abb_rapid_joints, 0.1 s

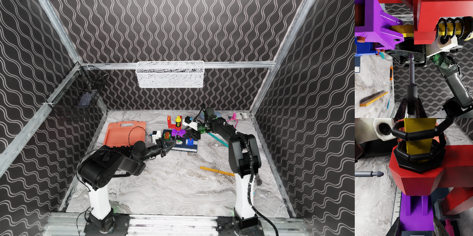R joints 13 124 95 -32 -55 -56, 449 -59 126, 8 86 -51, 99 -10 -1, 36. L joints -28 112 38 76 37 -90, 358 6 159, 43 -90 2, -3 1 100, 11. Camera -82 -44 870, 66 4 -75, 3 -100 -3
T_ROB_R: MoveAbsJ [13.4,123.9,94.6,-31.6,-54.5,-55.8], vmax, fine, tool0;
T_ROB_R: g_MoveTo 35.7;
T_ROB_L: MoveAbsJ [-27.8,112.2,38.2,76.3,37.2,-90.0], vmax, fine, tool0;
T_ROB_L: g_MoveTo 10.9;

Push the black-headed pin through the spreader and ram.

T_ROB_R: g_MoveTo 0.0;
T_ROB_L: MoveAbsJ [-28.3,114.9,40.5,73.8,36.6,-89.9], vmax, fine, tool0;
T_ROB_L: g_MoveTo 0.0;
